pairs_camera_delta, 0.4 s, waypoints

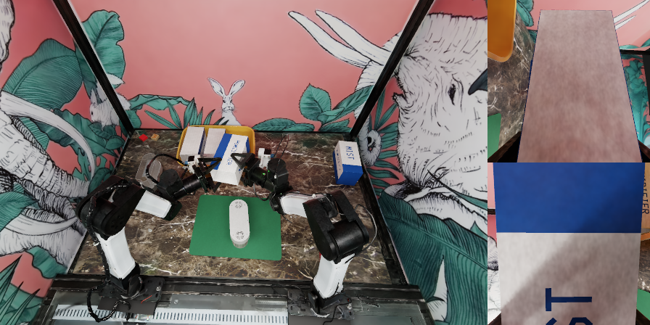R -29 2 855, -79 -43 44, 10 61 78, 79. L -85 24 849, 86 -45 23, -11 -62 -77, 94. Camera 878, 0 -60 -80

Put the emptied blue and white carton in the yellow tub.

R: position x=+0 y=+1 z=+1 rotation rx=-0.1 ry=+0.1 rz=-0.1 grip=-4 | L: position x=+0 y=+0 z=+1 rotation rx=+0.1 ry=-0.3 rz=+0.1 grip=-8
